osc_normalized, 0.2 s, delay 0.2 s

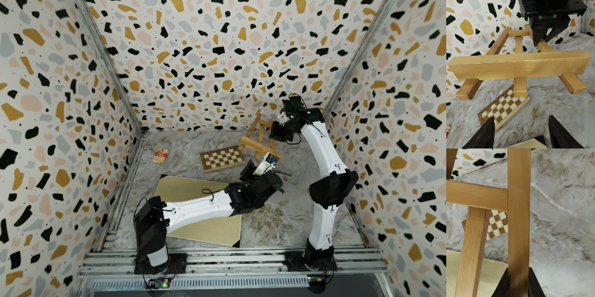R 466 -180 259, 42 27 -87, -12 -93 -35, 18. L 290 -77 286, 93 -20 -30, -30 -88 -35, 55. Camera -117 75 888, 63 -3 -77, -2 -100 2

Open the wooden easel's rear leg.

[0.000, 0.000, 0.000, 0.000, 0.000, 0.000, 0.90, 0.000, 0.000, 0.000, 0.000, 0.000, 0.000, -0.16]
